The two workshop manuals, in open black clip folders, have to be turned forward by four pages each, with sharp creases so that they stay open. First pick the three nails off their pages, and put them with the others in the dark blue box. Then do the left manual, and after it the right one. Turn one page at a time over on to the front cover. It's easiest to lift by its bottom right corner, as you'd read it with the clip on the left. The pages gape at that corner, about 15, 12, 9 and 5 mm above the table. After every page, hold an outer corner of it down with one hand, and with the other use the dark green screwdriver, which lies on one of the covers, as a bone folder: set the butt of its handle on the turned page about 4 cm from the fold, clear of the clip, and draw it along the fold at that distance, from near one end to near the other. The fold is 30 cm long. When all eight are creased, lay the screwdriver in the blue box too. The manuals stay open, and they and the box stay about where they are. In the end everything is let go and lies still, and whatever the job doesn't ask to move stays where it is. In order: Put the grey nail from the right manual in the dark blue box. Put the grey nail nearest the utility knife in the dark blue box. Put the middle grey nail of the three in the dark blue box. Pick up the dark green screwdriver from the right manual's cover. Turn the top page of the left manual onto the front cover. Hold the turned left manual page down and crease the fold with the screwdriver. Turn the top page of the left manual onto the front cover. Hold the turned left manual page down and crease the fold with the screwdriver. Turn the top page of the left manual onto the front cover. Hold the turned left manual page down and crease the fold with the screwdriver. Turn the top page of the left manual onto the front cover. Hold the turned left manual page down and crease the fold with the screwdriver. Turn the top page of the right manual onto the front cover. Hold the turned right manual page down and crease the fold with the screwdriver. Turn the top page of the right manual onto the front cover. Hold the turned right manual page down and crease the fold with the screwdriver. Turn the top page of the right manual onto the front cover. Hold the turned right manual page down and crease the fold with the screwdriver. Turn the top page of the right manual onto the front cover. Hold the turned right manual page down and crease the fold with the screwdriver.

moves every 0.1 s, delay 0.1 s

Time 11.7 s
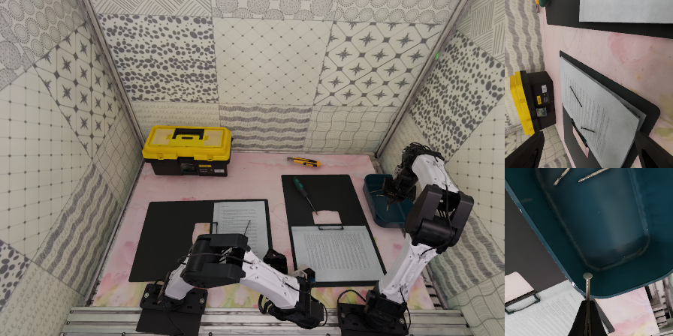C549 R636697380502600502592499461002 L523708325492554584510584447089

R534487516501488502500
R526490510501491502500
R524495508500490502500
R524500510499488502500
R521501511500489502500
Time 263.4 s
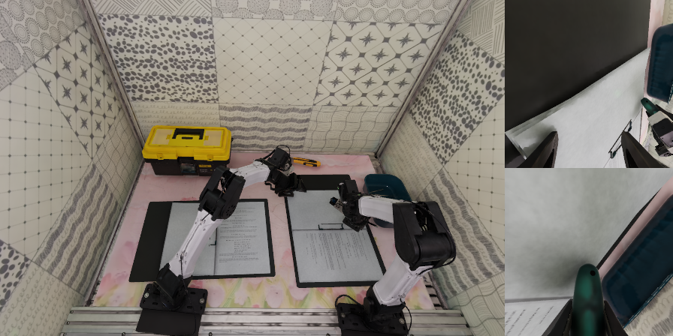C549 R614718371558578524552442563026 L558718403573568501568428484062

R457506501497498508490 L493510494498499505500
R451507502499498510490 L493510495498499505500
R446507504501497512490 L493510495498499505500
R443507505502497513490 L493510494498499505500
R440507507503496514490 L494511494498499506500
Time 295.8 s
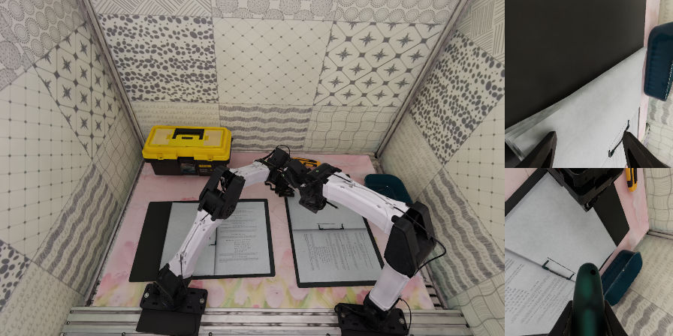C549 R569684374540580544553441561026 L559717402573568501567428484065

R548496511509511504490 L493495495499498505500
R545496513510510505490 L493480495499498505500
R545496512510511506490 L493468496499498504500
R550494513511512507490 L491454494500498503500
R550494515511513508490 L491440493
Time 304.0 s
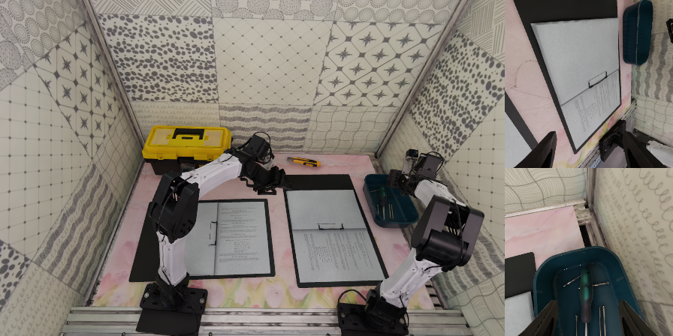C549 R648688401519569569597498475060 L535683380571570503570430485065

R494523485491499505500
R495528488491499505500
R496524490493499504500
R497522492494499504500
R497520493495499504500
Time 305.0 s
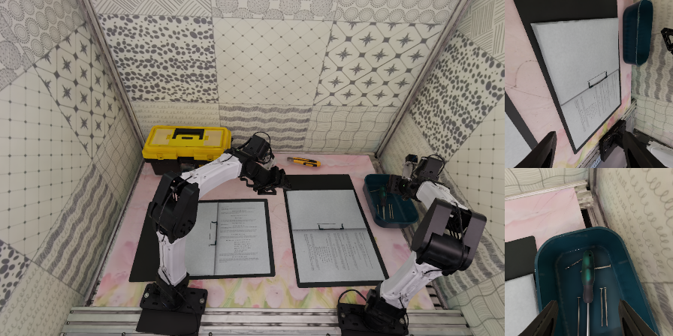C549 R646694397516576564597500476060 L535683380571570503570430485065

hold
hold
hold
hold
hold
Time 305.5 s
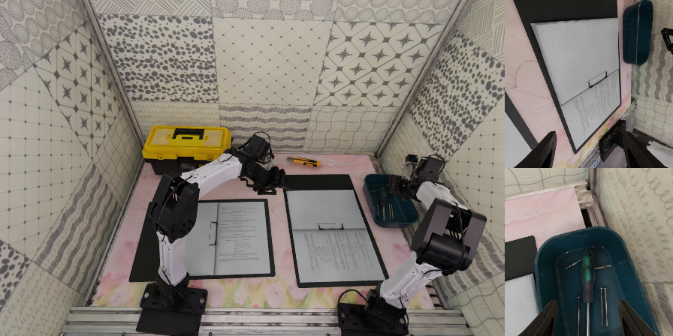C549 R646694397516576564597500476060 L535683380571570503570430485065

hold
hold
hold
hold
hold
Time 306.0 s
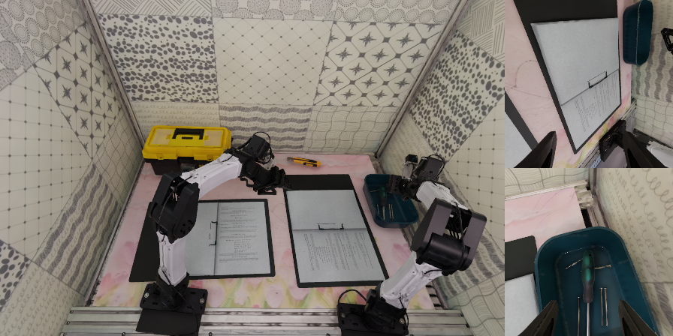C549 R646694397516576564597500476060 L535683380571570503570430485065

hold
hold
hold
hold
hold
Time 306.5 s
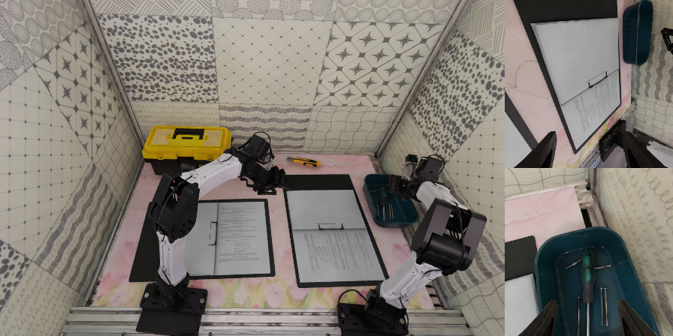C549 R646694397516576564597500476060 L535683380571570503570430485065

done
